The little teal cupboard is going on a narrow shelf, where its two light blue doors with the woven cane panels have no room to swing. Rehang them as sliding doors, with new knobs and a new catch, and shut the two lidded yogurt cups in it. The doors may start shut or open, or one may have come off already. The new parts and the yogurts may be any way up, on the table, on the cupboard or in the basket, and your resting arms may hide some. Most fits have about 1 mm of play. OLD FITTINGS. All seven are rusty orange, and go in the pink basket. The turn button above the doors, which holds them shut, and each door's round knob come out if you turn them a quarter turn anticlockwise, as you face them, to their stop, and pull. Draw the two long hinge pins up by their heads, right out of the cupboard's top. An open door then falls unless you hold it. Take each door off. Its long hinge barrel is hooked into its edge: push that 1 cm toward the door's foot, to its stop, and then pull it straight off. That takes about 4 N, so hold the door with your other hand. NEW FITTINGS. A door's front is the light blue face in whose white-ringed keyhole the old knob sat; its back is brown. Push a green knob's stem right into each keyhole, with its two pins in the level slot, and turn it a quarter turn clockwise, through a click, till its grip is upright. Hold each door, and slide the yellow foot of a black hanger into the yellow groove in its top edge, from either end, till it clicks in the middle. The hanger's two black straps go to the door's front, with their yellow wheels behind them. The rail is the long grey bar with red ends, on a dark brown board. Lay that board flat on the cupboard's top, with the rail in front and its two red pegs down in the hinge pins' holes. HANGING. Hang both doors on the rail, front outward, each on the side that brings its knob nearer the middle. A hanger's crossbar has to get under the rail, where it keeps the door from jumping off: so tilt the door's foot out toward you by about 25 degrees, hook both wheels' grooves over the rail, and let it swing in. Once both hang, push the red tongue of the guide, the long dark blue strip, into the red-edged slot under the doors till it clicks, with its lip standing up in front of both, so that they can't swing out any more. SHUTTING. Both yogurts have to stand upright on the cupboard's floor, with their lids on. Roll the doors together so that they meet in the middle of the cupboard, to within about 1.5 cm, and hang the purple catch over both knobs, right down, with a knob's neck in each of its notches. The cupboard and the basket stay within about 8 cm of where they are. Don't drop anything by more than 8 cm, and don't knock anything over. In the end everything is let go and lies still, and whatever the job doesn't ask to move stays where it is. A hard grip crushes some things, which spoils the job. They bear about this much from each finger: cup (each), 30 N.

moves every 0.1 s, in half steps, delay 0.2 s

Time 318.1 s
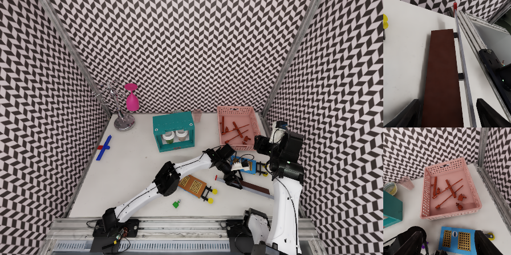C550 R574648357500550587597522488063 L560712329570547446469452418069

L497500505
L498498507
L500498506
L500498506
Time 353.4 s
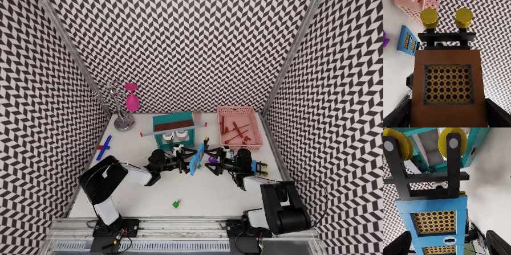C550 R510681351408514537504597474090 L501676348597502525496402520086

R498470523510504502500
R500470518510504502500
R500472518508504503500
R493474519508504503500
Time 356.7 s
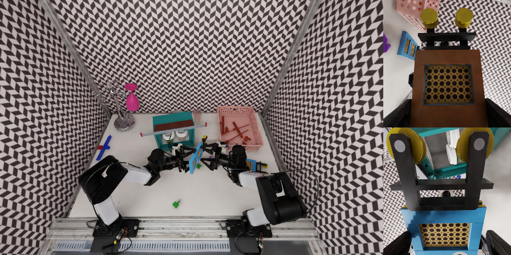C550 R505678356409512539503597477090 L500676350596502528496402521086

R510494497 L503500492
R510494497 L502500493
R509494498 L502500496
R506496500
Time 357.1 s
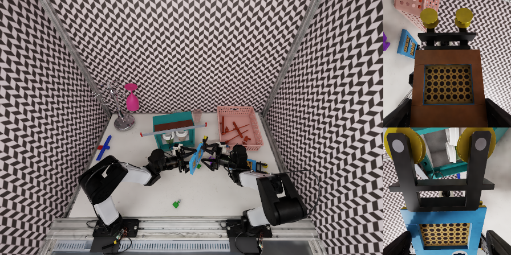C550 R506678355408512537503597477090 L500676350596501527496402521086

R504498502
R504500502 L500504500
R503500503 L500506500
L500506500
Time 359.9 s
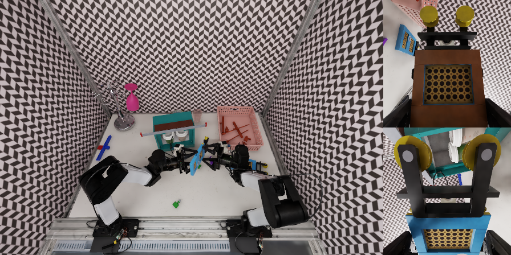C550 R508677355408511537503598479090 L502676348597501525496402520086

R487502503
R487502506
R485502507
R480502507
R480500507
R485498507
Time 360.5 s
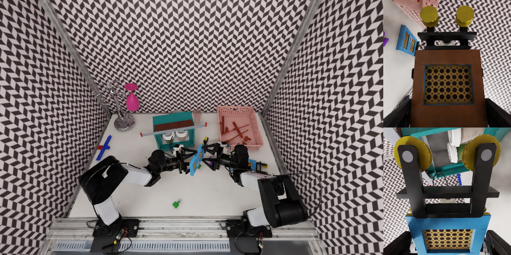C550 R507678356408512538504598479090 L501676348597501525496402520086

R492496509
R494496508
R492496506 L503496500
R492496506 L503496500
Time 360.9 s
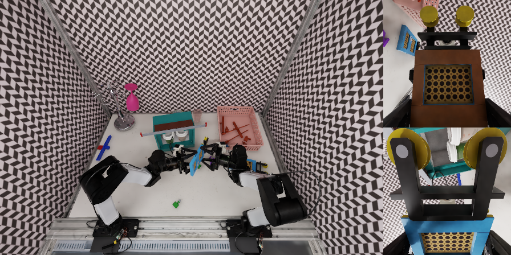C550 R505678356408512537504598480090 L501676348597501525496402520086

R494496505 L503496500
R495496504 L503496500
R497496503 L503496500
R498496501
R498496501
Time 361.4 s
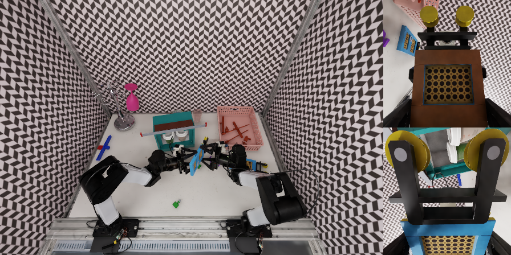C550 R505678356408512538504598479090 L501676348597501525496402520086

R498496501
hold
hold
hold
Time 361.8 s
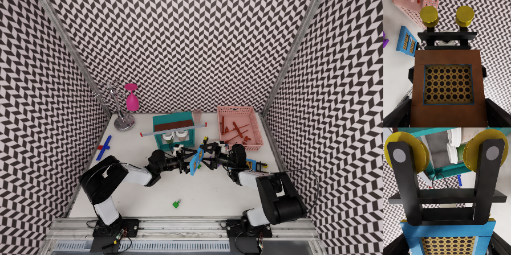C550 R505678357408512538504598478090 L501676348597501526496402520086

hold
R499500498500498500460
R499500498500498500460
R500498497500498500460
R500498497500498500460
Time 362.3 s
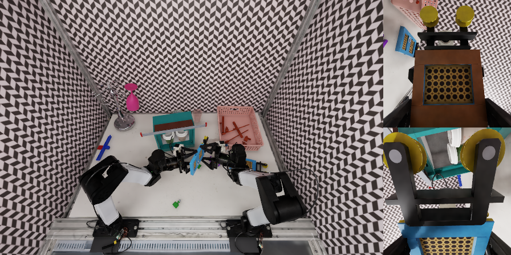C550 R505678357408512538504598478086 L501676349597501526495402520086

R500498497500498500460
hold
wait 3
L499502498501500502514
L499502498501500502509
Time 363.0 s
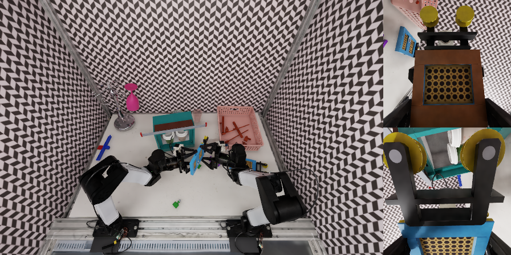C550 R505678357408512538504598478086 L501676349597501526495402520086

L499502498501500502508
hold
hold
hold
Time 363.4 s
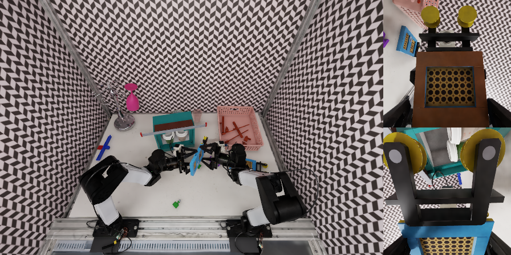C550 R504678356407512536504597478086 L501676348597501525496402520093

hold
hold
hold
hold
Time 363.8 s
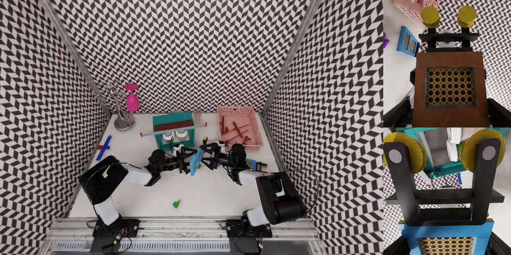C550 R504677356407512536504597478086 L501676348597501525496402520093

hold
hold
hold
hold
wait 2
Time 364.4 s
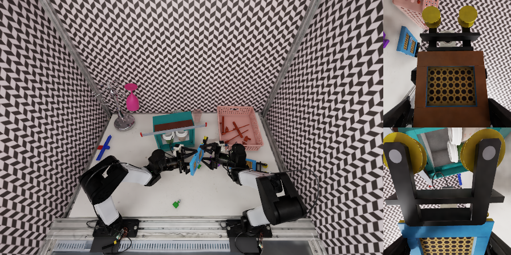C550 R505677356408512537504598478086 L501676348597501525496402520093

R499500498503500500490 L478498493500502500500
R499498498504500499490 L457498484
R493504498505504488490 L434498478
R487508498506508476490 L420500477503504500500
R487508498505506478490 L443500483
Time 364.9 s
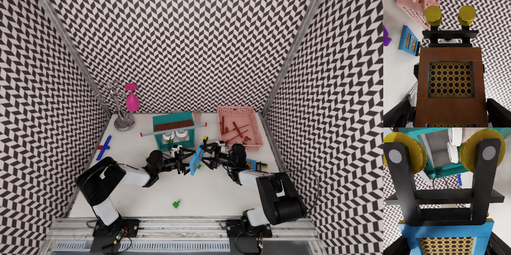C550 R505677357408512538504598479086 L498676347597502525497402520093

R483506501506506476490 L444506487499500508500
R484510506508508472490 L438516489494496518500
R479506500508506469490 L421526494490490525500
R477496501514506467490 L413528500488486529500
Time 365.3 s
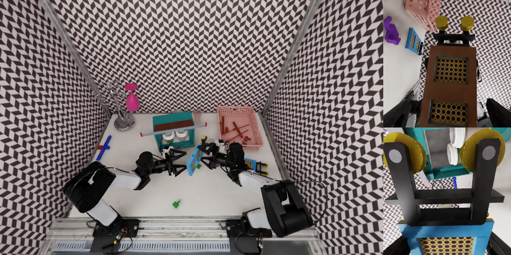C550 R502677356411519541514598484086 L487676345596503527498402519093

R477494504517508467490 L415536502486486533500
R480498504515508469490 L418538499483486533500
R480502504514510467490 L416536498485486531500
R480500507515510466490 L415532496485486531500
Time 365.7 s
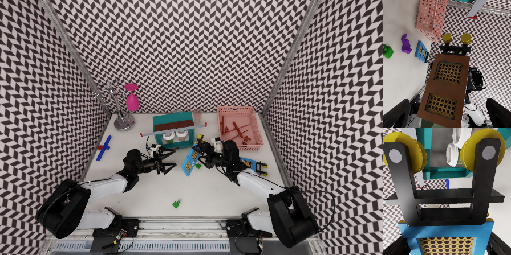C550 R498675355415528544527596492086 L473673347592512537505402518093

R478496508517508467490 L418526496486486530500
R479494510517508467490 L419514498489486528500
R481496511517510467490 L419504501492486528500
R481498511517510467490 L422504501492488525500
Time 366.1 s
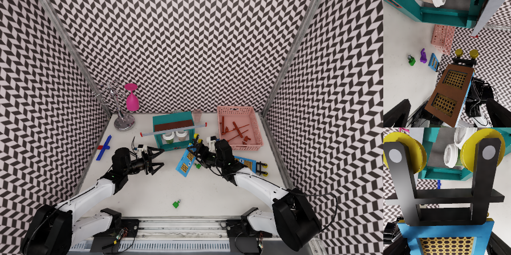C550 R493674354421537548542591499086 L458674348584524548516404521093

R479498513517510467490 L420502502492488525500
R479502515517510467490 L419504501492488525500
R479506518517510467490 L423502500492488525500
R479508518515510466490 L423496500494486524500
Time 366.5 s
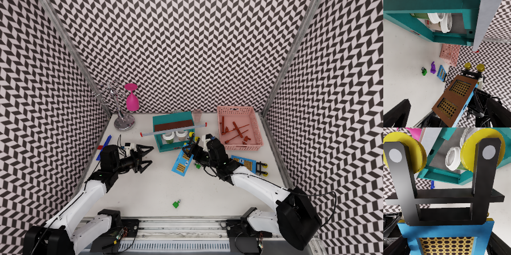C550 R489671354427543553554584506086 L444672351574534557525406523093

R479508518515510466490 L423492502495486522500
R477506519517510467490 L420490505495484522500
R477506519517510467490 L418488509497484521500
R477508519518510466490 L417488511497482521500
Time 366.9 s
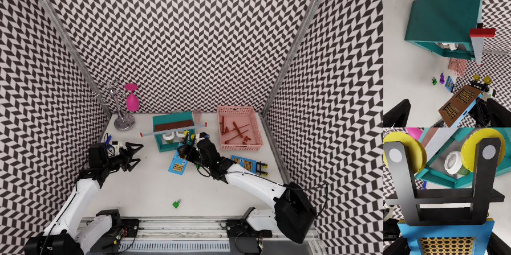C550 R484671355435549559566574512086 L430671353563542565534410526093

R477508519517510467490 L420492511496482520500
R474508522520510462490 L447500506493488514500
R470508526522512458490 L474506501494496508500
R467510529525512455490 L493508498493500504500
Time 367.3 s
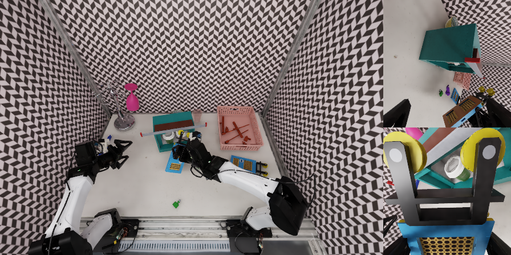C550 R479671356444552564577562517086 L417667355551546573540413528093

R466514531526512454490 L496506501493500501500
R470518533527514451490 L494504502494498500500
R472520535528514450490 L495502504
R472518535527514451490 L495500504
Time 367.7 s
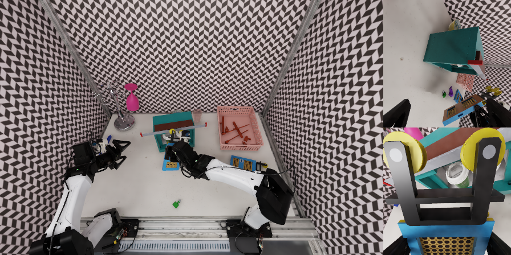C550 R472672359455554572587543522086 L416668355550549572542414529093

R478518532525514455490 L497500503
R485516529521512463490
R491516523517510470490
R493514519513510476490
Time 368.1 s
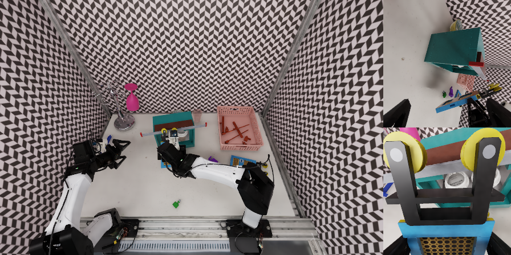C550 R465674363469552579595522523086 L416668355549550572542414530093

R489514518510508481490
R488514513508508482490
R489518512507506484490
R488520510507506484490
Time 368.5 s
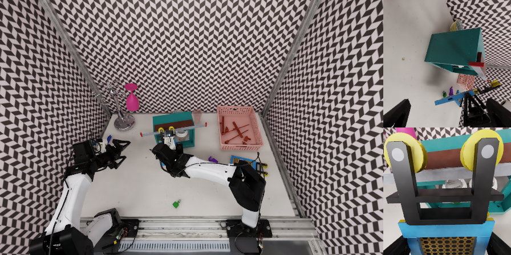C550 R463674366475550583597511522086 L416668355549550572542415531093

R491520511505506488490
R494516508504506489490
R497512505503506492490
R498510504503506495490
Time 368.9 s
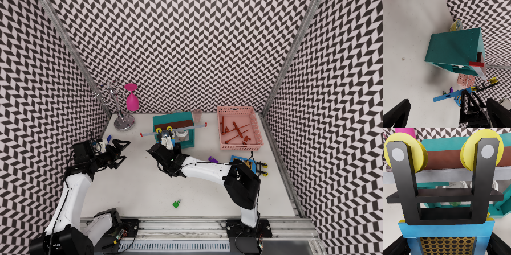C550 R461676367478549584597506522086 L416668355549550572542415531093

R498512501502504496490
R498514501500504494490
R498514501500504494490
R498512501
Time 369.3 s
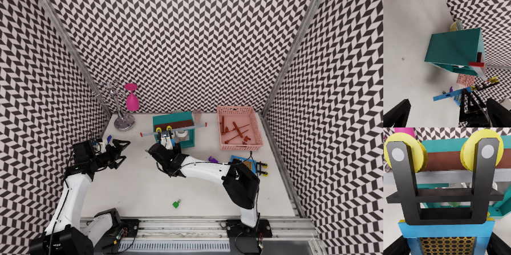C550 R461675367479548585598505521086 L416668355549550572542414531093

R500510500
R501504502
hold
hold
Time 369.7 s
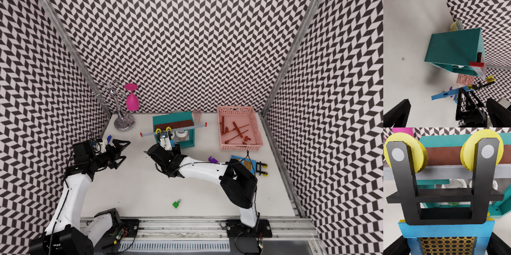C550 R461677367481549585598502520086 L416668355549550572542414531093

hold
hold
hold
R499502508504500502490
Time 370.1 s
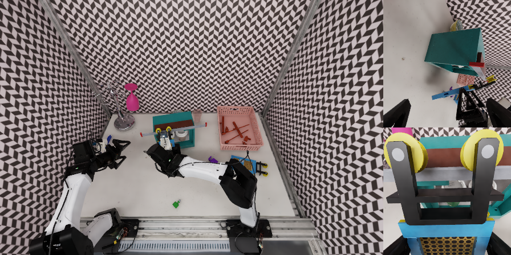C550 R461677367482549585598502520086 L415668355549550572542414531093

R498504520507500502490
R496504529508500503490
R494504536511500504490
R497506537511500501490
R500504540513500502490
R502500530510500502490
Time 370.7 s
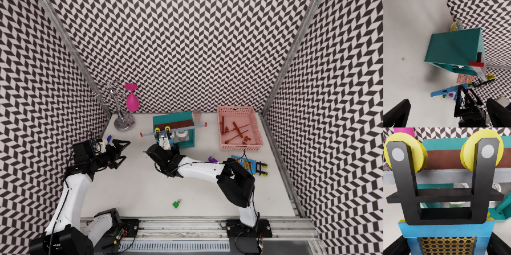C550 R459678370481546587598502521086 L415668355549550572542414531093

R504496520507500502490
R505498512
R506500510
R506506508
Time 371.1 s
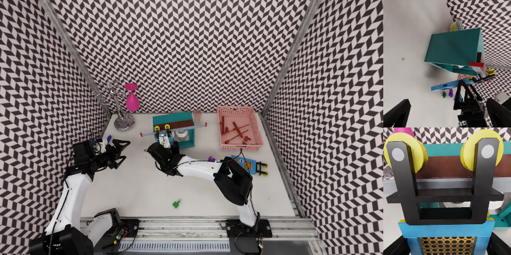C550 R458678373480543588598502521086 L415668355549550572542414531093

R505512506
R504516507507500502490
R504522507511502504490
R506522513521502506490
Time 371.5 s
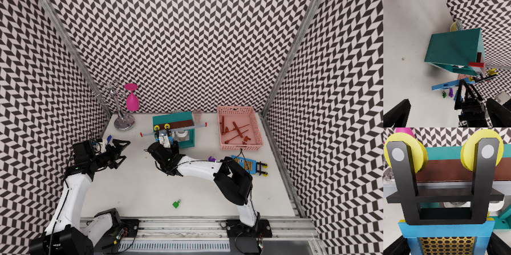C550 R458677373480541589598503521086 L415668355549550572542414531093

R503516519531502508490
R502508524536502509490
R501500526539500509490
R502498527539500509490
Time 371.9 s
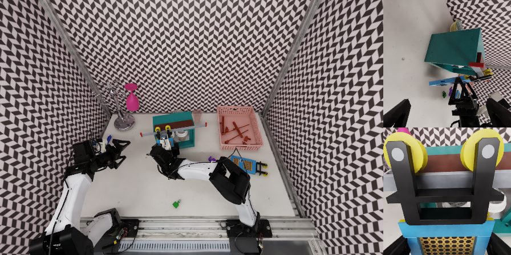C550 R458681375480532592598503520086 L415668355549550572542414531093

R502494527539500509490
R503490521531500508490
R504490517522498507490
R505494515515498505490
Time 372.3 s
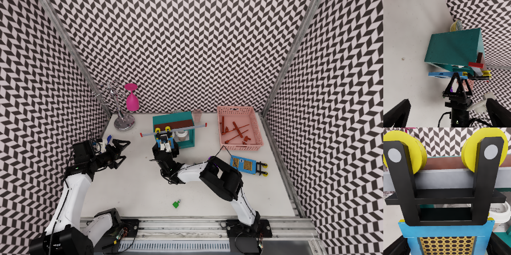C550 R457683378480515597598503520086 L415668355549550572542414531093

R503498516514496504490
R504504517514496504490
R504506517513496502490
R506506516508496501490
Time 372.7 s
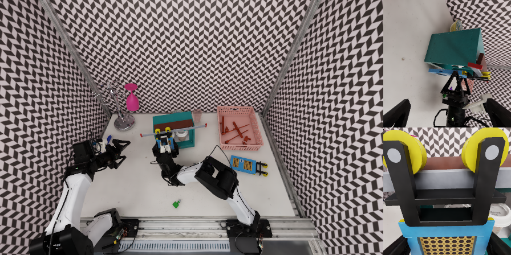C550 R457683379481508598598503519086 L415668355549550572542414531093

R506506516
R506506516
R506506516
R506506516
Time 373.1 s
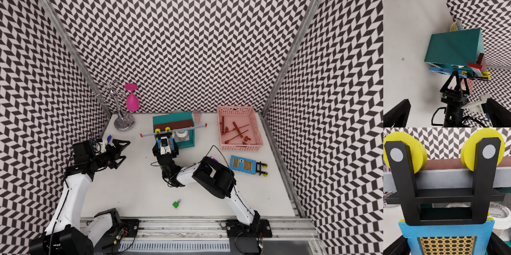C550 R457683379481504598598503519086 L415668355549550572542414531093

R506506516
R506506516
R506506516
R506506516
R506506516
R506506516
R506506516
R506506516
R505512509492496497490
R505518503481496493490
R506520498471496491490
R508522491463496487490
R510522487457496487490
